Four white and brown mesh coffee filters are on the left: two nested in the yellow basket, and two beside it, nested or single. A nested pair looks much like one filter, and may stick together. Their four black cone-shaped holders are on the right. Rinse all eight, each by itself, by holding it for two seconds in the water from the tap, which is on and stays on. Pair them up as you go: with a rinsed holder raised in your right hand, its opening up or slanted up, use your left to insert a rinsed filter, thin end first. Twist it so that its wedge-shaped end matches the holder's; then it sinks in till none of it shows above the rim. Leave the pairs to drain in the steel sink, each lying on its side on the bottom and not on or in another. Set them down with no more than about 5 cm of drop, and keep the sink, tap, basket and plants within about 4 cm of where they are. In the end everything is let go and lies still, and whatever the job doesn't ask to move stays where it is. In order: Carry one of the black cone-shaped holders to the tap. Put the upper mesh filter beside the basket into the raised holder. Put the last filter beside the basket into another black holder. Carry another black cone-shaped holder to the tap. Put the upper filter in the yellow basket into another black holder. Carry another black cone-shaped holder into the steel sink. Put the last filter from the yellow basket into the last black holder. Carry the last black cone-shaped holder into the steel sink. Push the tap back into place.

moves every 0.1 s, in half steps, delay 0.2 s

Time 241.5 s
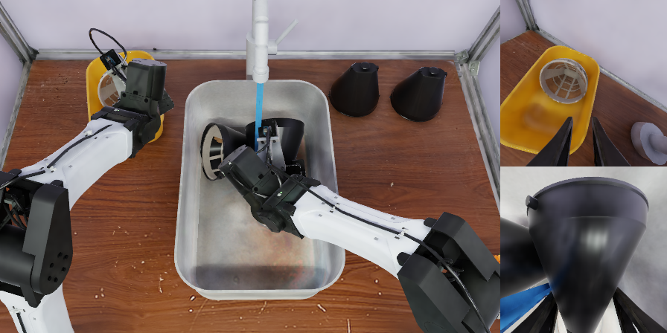C564 R517688348518571568598479496071 L445683391475561575582472549028

R528528509497518476490 L497500514510486498500
R526524507497514478490 L500504508506490500500
R524520503499510482490 L500512504504492502500
R520516501499508484490 L500514502502494502500
R518514501501506486523 L502514502502494504500
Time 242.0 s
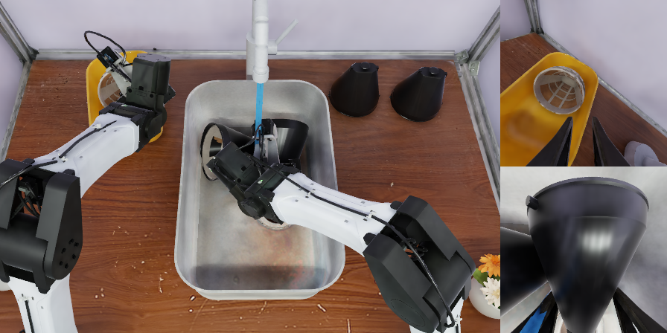C564 R518692350529571564595471489071 L444681394472557577578466553028

R516512503501506488523 L502516502
R514510505503506488521 L500512500
R514512503501506488500
R512512503500504490500 L498496500
R510512498498502492500 L498496500
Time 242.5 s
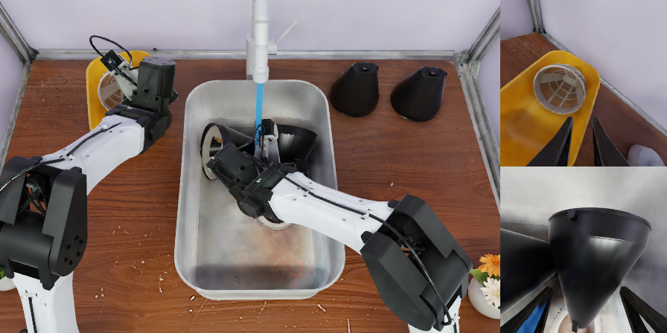C564 R519692350533569564594468487093 L444683395469556577577467555028

R508506498
R504502498
hold
hold
hold
